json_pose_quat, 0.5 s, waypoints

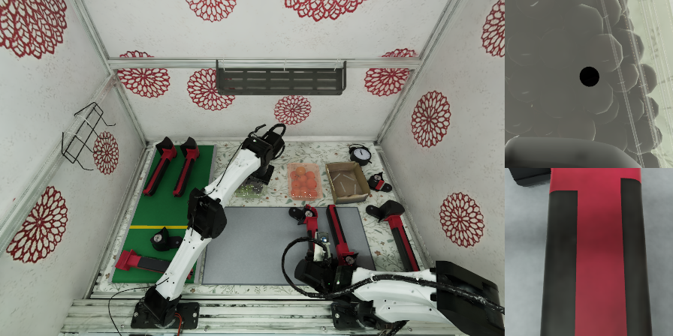R 185 -176 36, 78 -2 -63, -3 -100 -1, 36. L 452 25 119, 32 8 -94, -31 -93 -18, 56. Camera -133 32 892, 63 1 -77, 0 -100 -1
{"right": {"position": [0.185, -0.176, 0.036], "rotation": [0.003, 0.902, -0.017, 0.432], "gripper": 0.036}, "left": {"position": [0.452, 0.025, 0.119], "rotation": [0.068, -0.971, 0.168, -0.154], "gripper": 0.056}}

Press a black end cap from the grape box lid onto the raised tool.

{"right": {"position": [0.197, -0.128, 0.103], "rotation": [-0.027, 0.897, 0.019, 0.441], "gripper": 0.000}, "left": {"position": [0.452, 0.024, 0.132], "rotation": [0.058, -0.969, 0.165, -0.173], "gripper": 0.015}}
